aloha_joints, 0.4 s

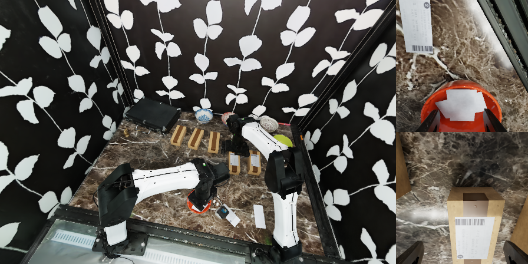R joints 22 128 109 -71 0 24, 406 -150 66, 1 0 -100, -6 -100 0, 86. L joints -60 106 81 -63 7 70, 156 -9 79, -10 -9 -99, -77 64 2, 51. Camera -61 19 797, 64 2 -77, 7 -100 3
[-1.051, 1.853, 1.413, -1.091, 0.122, 1.218, 0.56, 0.380, 2.227, 1.910, -1.242, -0.001, 0.412, 0.94]

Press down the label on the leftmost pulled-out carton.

[-1.049, 1.828, 1.456, -1.143, 0.128, 1.219, 0.55, 0.387, 2.218, 1.900, -1.240, -0.001, 0.411, 0.94]
